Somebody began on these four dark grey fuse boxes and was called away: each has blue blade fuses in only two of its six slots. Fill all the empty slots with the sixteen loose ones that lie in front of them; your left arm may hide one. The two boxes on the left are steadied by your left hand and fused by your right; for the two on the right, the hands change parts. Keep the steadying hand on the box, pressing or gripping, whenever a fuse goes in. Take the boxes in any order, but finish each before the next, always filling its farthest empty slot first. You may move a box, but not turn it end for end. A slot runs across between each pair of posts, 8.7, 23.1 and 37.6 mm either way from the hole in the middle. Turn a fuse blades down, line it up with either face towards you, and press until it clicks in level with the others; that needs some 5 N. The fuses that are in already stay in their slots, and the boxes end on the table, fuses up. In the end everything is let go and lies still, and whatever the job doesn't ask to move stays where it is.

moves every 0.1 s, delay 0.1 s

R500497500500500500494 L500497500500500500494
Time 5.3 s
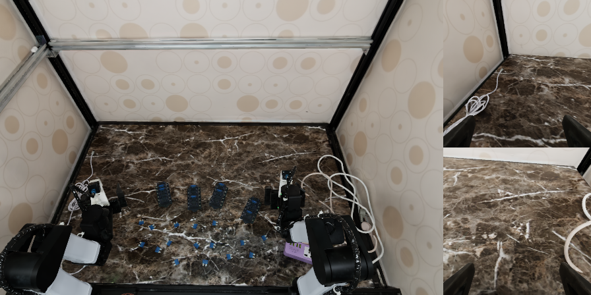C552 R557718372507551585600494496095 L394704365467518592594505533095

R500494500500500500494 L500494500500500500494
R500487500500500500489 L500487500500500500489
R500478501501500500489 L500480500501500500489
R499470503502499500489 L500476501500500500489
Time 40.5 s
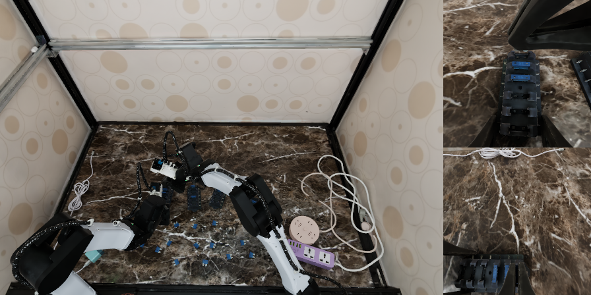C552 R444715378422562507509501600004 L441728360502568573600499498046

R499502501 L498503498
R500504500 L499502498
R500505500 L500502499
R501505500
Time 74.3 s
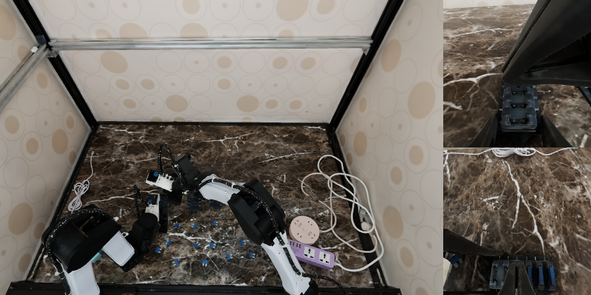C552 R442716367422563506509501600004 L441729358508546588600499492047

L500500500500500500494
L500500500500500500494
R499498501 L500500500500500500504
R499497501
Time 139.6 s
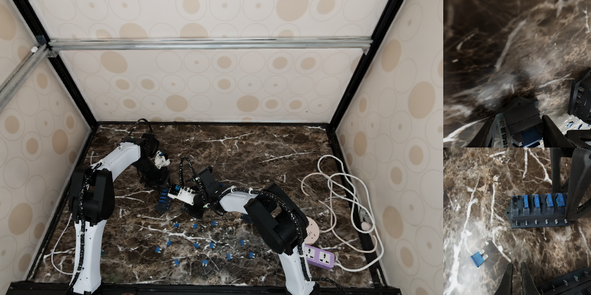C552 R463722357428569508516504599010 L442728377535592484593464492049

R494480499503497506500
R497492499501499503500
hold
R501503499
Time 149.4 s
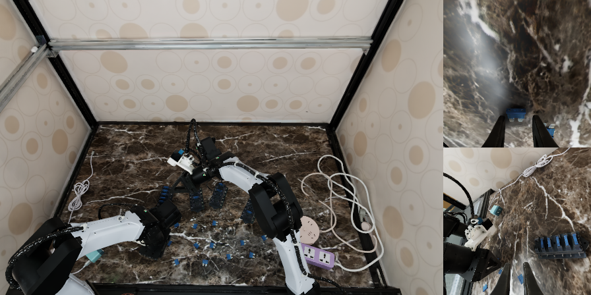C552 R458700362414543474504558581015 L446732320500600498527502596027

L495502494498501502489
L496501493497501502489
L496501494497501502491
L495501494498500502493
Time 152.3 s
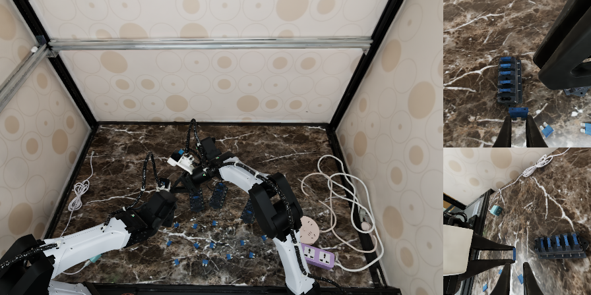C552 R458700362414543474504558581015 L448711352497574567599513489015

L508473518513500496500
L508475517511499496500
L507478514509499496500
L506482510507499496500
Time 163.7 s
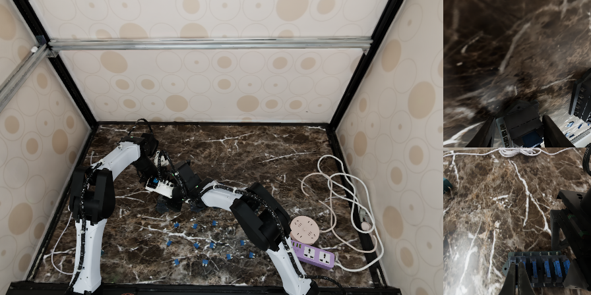C552 R443716360422563508511501599004 L442729378535592483593463493050

R497502499 L501499500501501500504
R498501500
hold
hold
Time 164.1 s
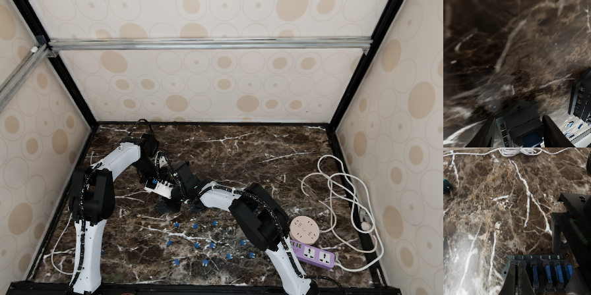C552 R442716360423563508511502599004 L442729377535592483593463492050

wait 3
R500500499
hold
R501500498
R501500498500499500500
R502500497500498500500
R502500497
R502500496
R502500496
R502500496
R502500497
R502500497
R502500497
R502500497
R502500497
R502500497
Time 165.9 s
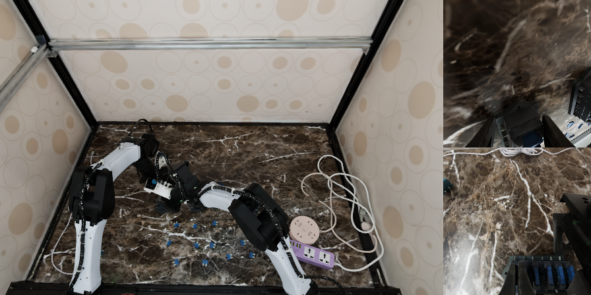C552 R442716360422563507510501599004 L442729377535592483593463492050

R502500498
R502499499
R501498500
R501498500
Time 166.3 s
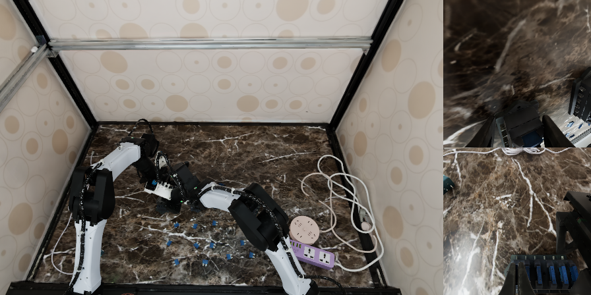C552 R442717359423563506510502600004 L442729377535592483593463492050

R501498499
R501498500
R500497500
R499495501
R499496501
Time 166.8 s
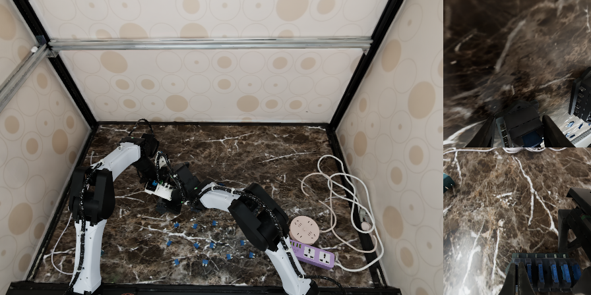C552 R443718359423564506510503600004 L442729377535592484593463492050

R499495501
R499495501
R499495502
R499495502
R499494503
R498494503
R498495503
R497495503
R497495503
R497494503
R497495503
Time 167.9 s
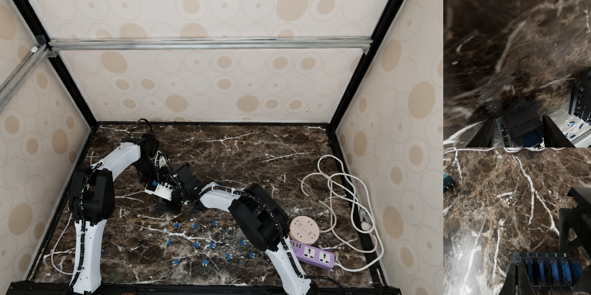C552 R443717359423564506510503600004 L442729378535592484593463491050

R498496502
R499499501
hold
hold
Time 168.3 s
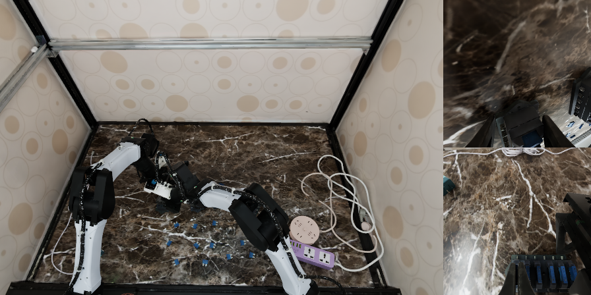C552 R442716359423563506510502600004 L442729378535592484593463491050

R500506501499501499500
R501512502
R502516501498501497500
R502522500497501497500
R506530497495501494500
R510539494493502491500
R512543493493502490500
R514545493492502489500
R506529499496502494500
R498512503500501500500
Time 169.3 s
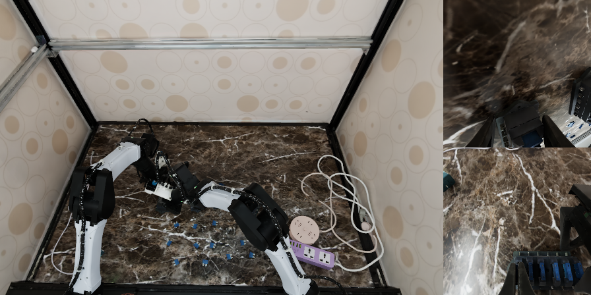C552 R443718359424565505510504599004 L442729378535592484593463491050

R498512503
R499513503
R499514503
R499514502
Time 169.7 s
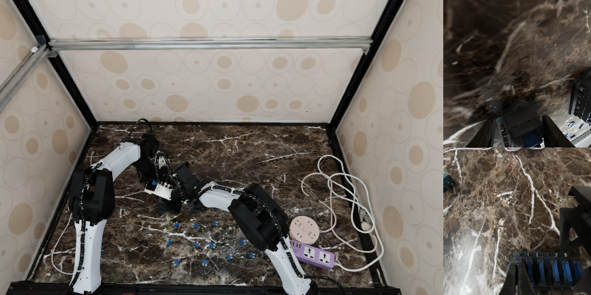C552 R443718359424565505510504599004 L442729378535592484593463491050

R499514502
R500514502
R500515502
R501514501
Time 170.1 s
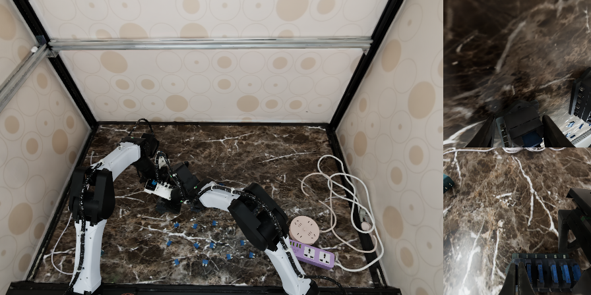C552 R442718359423564506510503600004 L442729378535592484593463491050

R501512500
R502506500
R502504500
R502504500
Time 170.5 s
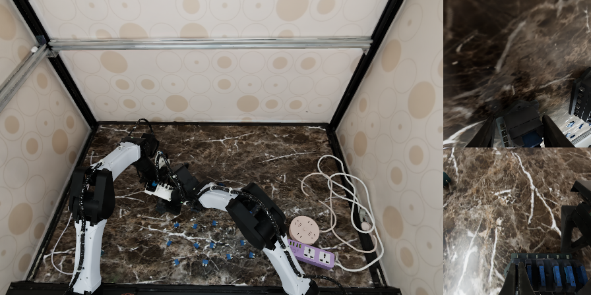C552 R442720359424564505510503599004 L442729378535592484593463491050

R502504500
R502504500
R502504500
R502504499
R502503499
R502503499
R502503499
R502503499
R525546481489502484500
R548589462479503470500
R570613454474506460500
R592634447469508449500
R608646428463507442500
R621655408456505435500
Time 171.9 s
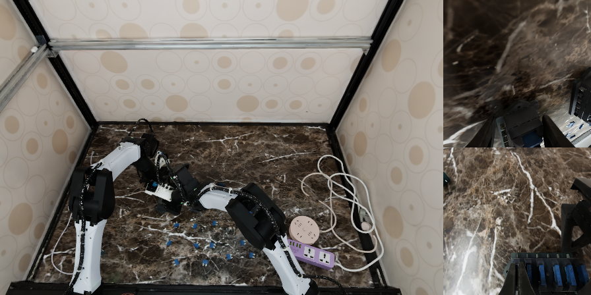C552 R442721359423564506510503599004 L442729378535592484593464491050

R620651409457505436500
R500500500500500500500
R500500500
R500502499
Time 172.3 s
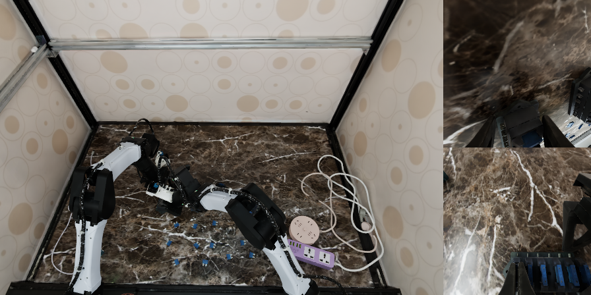C552 R443722359423563507510502599004 L442729378535592484593464492049

R500504499
R501504499
R501504499
R501504499
R501504499
R501504500
R502504500
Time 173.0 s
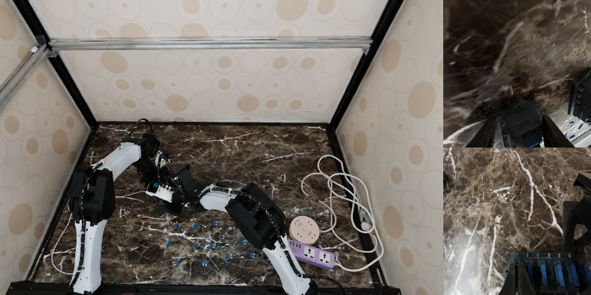C552 R443722359423564506511503599004 L442729378535592484593464492049

R502504500
R502504500
R501504499
R501504499500500500514
R501503499500500500506
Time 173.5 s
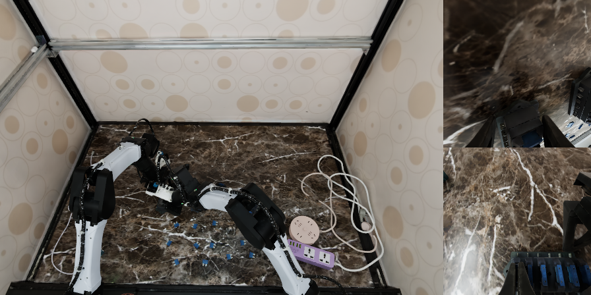C552 R443722359424564506511504599005 L443729378535592484593463491049

R501503499
R502502499
R501501498
R501501498
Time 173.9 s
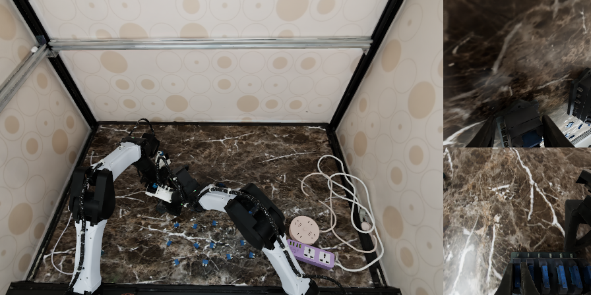C552 R443723359424565507511503599009 L443729378535592484593463491049

R501501498
R501499498
R501498498
R500493499500499501500
R500487499501499502500
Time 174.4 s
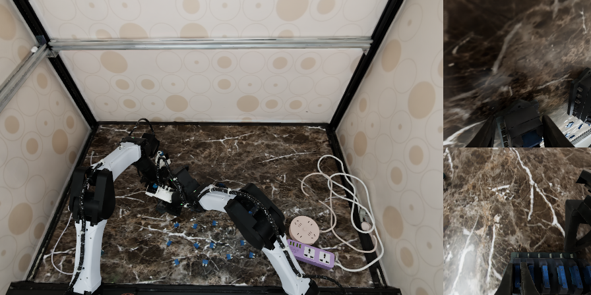C552 R443723359424565507511503599009 L443729378535592484593463491049

R504481498502499503500
R509474496503499504500
R522470491503499504500
R533466488503499504500
R540464486503499505500 L495503504
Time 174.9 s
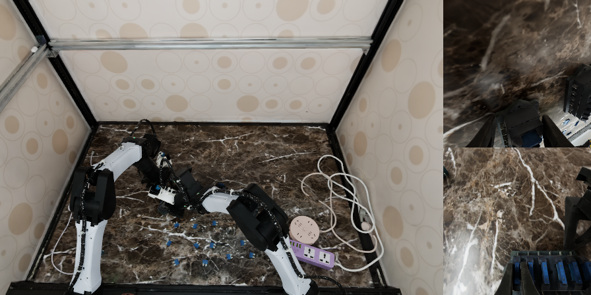C552 R447723357424565508512502599009 L444728376537591482592461491049

R537462485505498506500 L495503505503499502500
R523458488507496509500 L496503505503499502500
R511453494509495511500 L497502505
R498454501509495511500 L498501504
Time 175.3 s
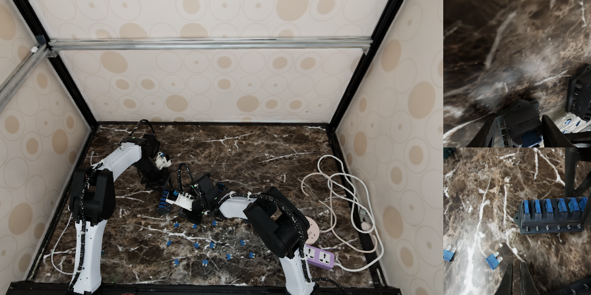C552 R463724351428569507515506599009 L443728376536592482592462492049

R492457504509495511500 L499501504
R489459505509495511500 L499501504
R488460504509496511500 L499501503
R489460505509496510500
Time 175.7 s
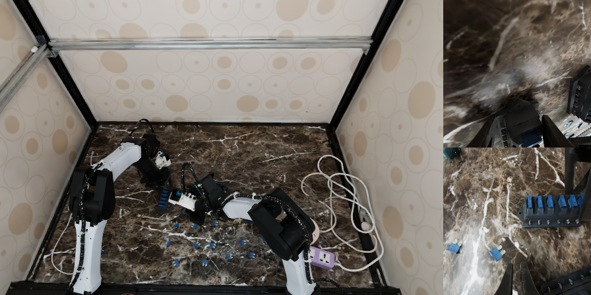C552 R464722351427568507514506599009 L443728377535592483593463491049

R488460505509496510500
R489462506508497510500
R491471505506498508500
R494484504504499505500
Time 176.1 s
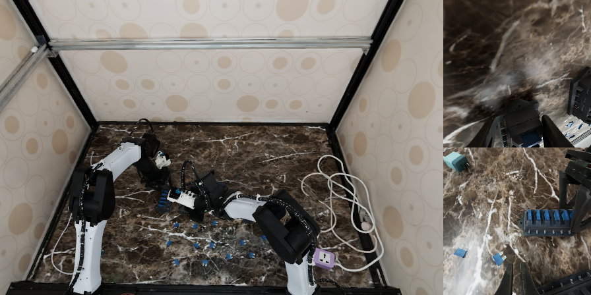C552 R463715351423563508512501599009 L443728377535592484593463491049

R496494503
R498499503
R499500502
R499500502
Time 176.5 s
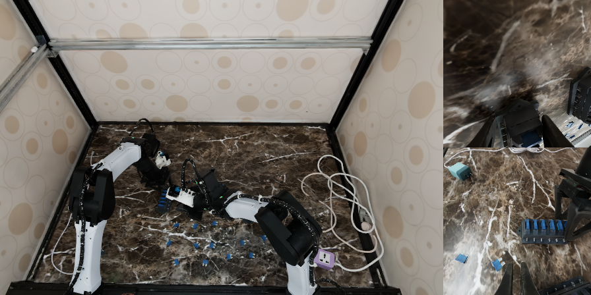C552 R462713352420560509511499599009 L443728377535592484593464491049

hold
hold
R501503500
R501503500
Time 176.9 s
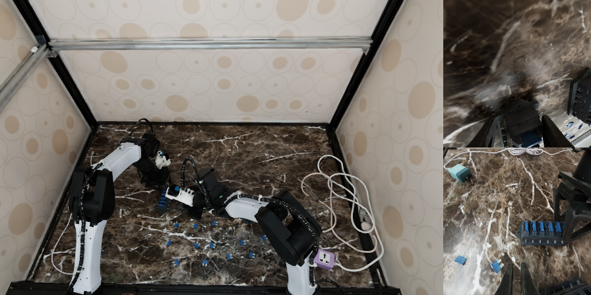C552 R461712352420559509511499599009 L443728377535592484593463491049

R501503500
R501503500
R501503500
R501503500499500499506 L501501499499500500517
R501503500499500499506 L501501499499500500517
R501503500 L501500498499500499511
R501503500 L499501498
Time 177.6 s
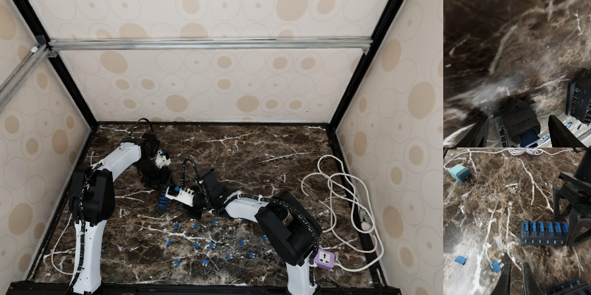C552 R461712352420559509511499599014 L443728378536592485592462491064

R501503500 L499502498
R501503500 L499502498
R503503500498500498500 L498498498
R504502500497499498500 L496494499
R513498504491498498500 L494485500
R520494506485496497500 L491476501
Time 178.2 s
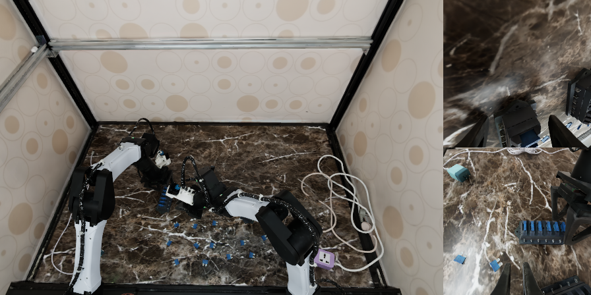C552 R462711353421560509511500599014 L443728378536592485592463491064

R531489508477495499500 L491465503
R537488506470493500500 L492460502
R542490499463493503500 L492459499498502499500
R543491494459493506500 L493461495497503499500
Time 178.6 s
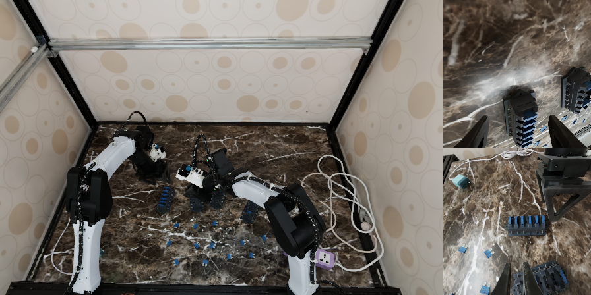C552 R471704363420560500512515598014 L439720382535593488593464492064

R538493486460494509500 L496467485498510500500
R531492483463495511500 L500473477500516501500
R518493479472495509500 L507482460505531503500
R509493480479495508500 L512481449511543504500
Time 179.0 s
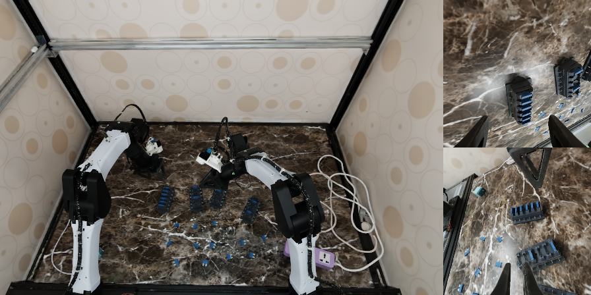C552 R484701368416551484510545589014 L436713380532594486593466485064

R502495481486496506500 L519480441518556503500
R499497483490497504500 L525481445524564502500
R498500485492497503500 L525491448526568501500
R498501487493497503500 L522500452525569501500
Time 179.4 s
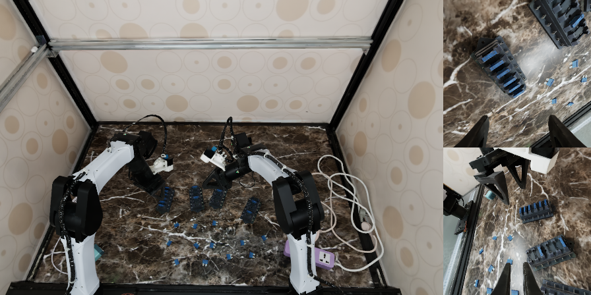C552 R485700366414546478507553585014 L440710360519596482574474438064

R498501487493497502500 L521509454524569502500
R498502488493498502500 L521514456523569502500
R499502490494498501500 L522518459522566502500
R500502494496499501500 L522520462520564501500
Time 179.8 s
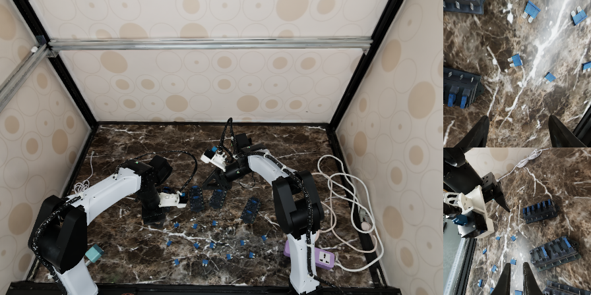C552 R485699365414544476505555583014 L445715340505599490518489402064

R500503495 L520520475517551500500
R500502497 L517518484514540499500
R500502498 L514513498511525498500
R500502499 L512509503508515497500
